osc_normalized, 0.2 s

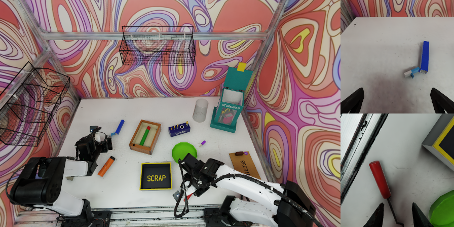R 120 -154 59, 10 17 -98, 82 54 18, 41. L 375 313 68, 89 7 -46, 6 -100 -4, 90. Camera -124 -49 874, 64 -2 -77, -3 -100 0

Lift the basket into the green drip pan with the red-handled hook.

[-0.055, 0.035, -0.032, -0.073, 0.042, 0.101, 0.10, 0.000, 0.000, 0.000, 0.000, 0.000, 0.000, -1.00]
